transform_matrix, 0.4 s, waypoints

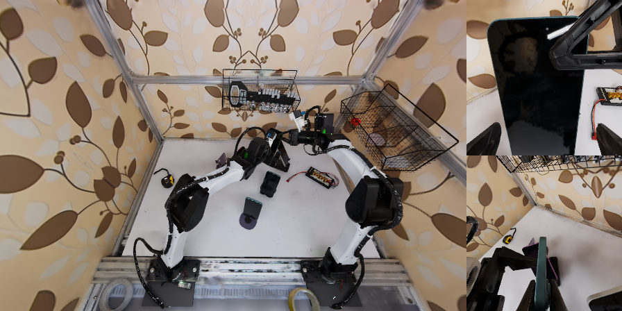R 494 -147 272, 45 83 -34, 68 -56 -47, 11. L 464 -106 213, 72 -58 -39, -62 -78 2, 93. Camera -58 64 798, 64 1 -77, 1 -100 0
right matrix: 0.583 0.678 0.447 0.494 0.018 -0.561 0.828 -0.147 0.812 -0.475 -0.339 0.272; gripper: 0.011
left matrix: 0.316 -0.623 0.716 0.464 -0.230 -0.782 -0.579 -0.106 0.921 0.018 -0.390 0.213; gripper: 0.093

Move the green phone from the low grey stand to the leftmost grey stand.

right matrix: 0.583 0.678 0.447 0.495 0.018 -0.561 0.828 -0.147 0.812 -0.475 -0.339 0.272; gripper: 0.000
left matrix: 0.333 -0.618 0.713 0.471 -0.232 -0.786 -0.573 -0.108 0.914 0.025 -0.405 0.206
